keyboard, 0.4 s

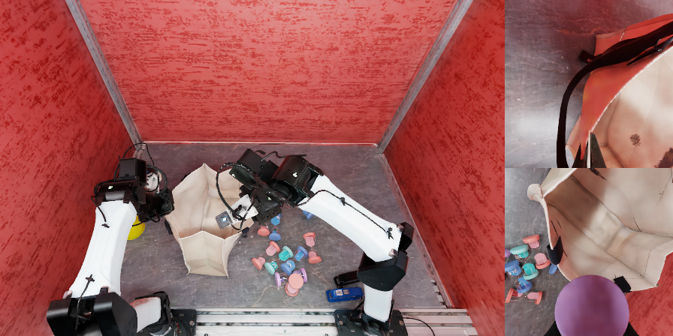R 8 596 353, -28 91 31, -50 -41 76, 35. L -236 682 398, 24 88 41, 92 -34 20, 2. Camera 888, 2 77 63, 100 -2 0

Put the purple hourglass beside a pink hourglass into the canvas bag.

R> a42 f26 w22 k1 e7 j5 x4 L> x2
